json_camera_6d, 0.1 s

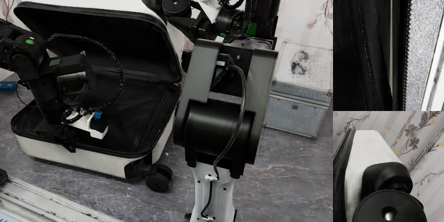R 30 -211 695, -84 -36 40, 47 -85 23, 55. L -219 82 771, 18 81 56, -28 59 -76, 9. Camera 642, 0 -79 -62
{"right": {"position": [0.030, -0.211, 0.695], "rotation": [-0.261, -0.385, -0.885, 0.470, -0.852, 0.232], "gripper": 0.055}, "left": {"position": [-0.219, 0.082, 0.771], "rotation": [0.942, 0.019, -0.334, -0.280, 0.592, -0.756], "gripper": 0.009}}

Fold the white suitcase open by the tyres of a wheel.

{"right": {"position": [0.030, -0.210, 0.697], "rotation": [-0.256, -0.397, -0.881, 0.471, -0.847, 0.244], "gripper": 0.044}, "left": {"position": [-0.217, 0.079, 0.770], "rotation": [0.948, -0.003, -0.319, -0.255, 0.596, -0.762], "gripper": 0.000}}
